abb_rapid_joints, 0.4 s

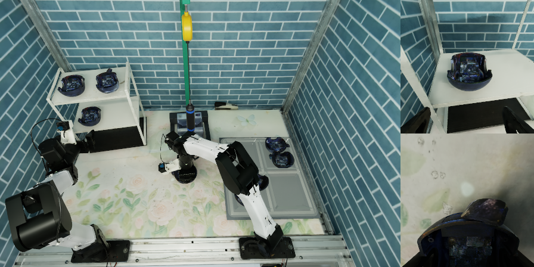R joints 44 128 100 -60 -3 -55, 305 4 31, -4 6 -100, 99 15 -3, 76. L joints 27 83 37 35 26 5, 409 430 211, 98 2 -18, 2 -100 0, 89. Camera -148 -47 896, 62 -2 -78, -2 -100 1
T_ROB_R: MoveAbsJ [44.1,128.4,100.0,-60.3,-3.4,-54.9], vmax, fine, tool0;
T_ROB_R: g_MoveTo 75.9;
T_ROB_L: MoveAbsJ [27.0,82.8,36.7,34.5,25.6,4.7], vmax, fine, tool0;
T_ROB_L: g_MoveTo 89.3;

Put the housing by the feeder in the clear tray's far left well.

T_ROB_R: MoveAbsJ [38.6,115.2,91.5,-63.8,-3.5,-53.2], vmax, fine, tool0;
T_ROB_R: g_MoveTo 64.3;
T_ROB_L: g_MoveTo 90.1;
